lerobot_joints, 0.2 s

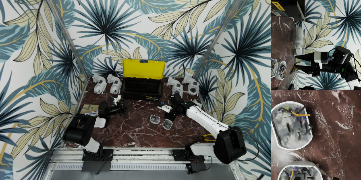R joints 21 75 51 -47 -9 -35, 251 -180 99, 22 26 -94, 83 -55 4, 33. L joints -13 89 21 68 58 -89, 289 95 177, 34 -94 0, 0 0 100, 79. Camera -125 58 884, 62 0 -79, 0 -100 0
{"right_j1.pos": 20.8, "right_j2.pos": 75.1, "right_j3.pos": 50.9, "right_j4.pos": -46.9, "right_j5.pos": -8.9, "right_j6.pos": -34.5, "right_grip.pos": 37, "left_j1.pos": -12.5, "left_j2.pos": 89.2, "left_j3.pos": 21.3, "left_j4.pos": 67.7, "left_j5.pos": 58.1, "left_j6.pos": -89.1, "left_grip.pos": 88}

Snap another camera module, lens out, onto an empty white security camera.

{"right_j1.pos": 24.0, "right_j2.pos": 76.6, "right_j3.pos": 53.5, "right_j4.pos": -48.1, "right_j5.pos": -11.3, "right_j6.pos": -38.8, "right_grip.pos": 38, "left_j1.pos": -12.5, "left_j2.pos": 89.2, "left_j3.pos": 21.3, "left_j4.pos": 67.7, "left_j5.pos": 58.1, "left_j6.pos": -89.1, "left_grip.pos": 89}
